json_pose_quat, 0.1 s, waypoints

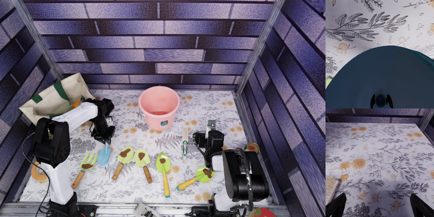R 368 -314 60, 88 -8 -47, -7 -100 3, 94. L 310 205 58, -19 -4 -98, -1 -100 5, 17. Camera -142 -85 881, 64 1 -77, 1 -100 0
{"right": {"position": [0.368, -0.314, 0.060], "rotation": [0.030, 0.857, -0.023, 0.514], "gripper": 0.094}, "left": {"position": [0.310, 0.205, 0.058], "rotation": [0.023, 0.995, -0.009, -0.096], "gripper": 0.017}}

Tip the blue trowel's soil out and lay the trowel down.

{"left": {"position": [0.304, 0.213, 0.028], "rotation": [0.004, 0.994, -0.006, -0.113], "gripper": 0.000}}
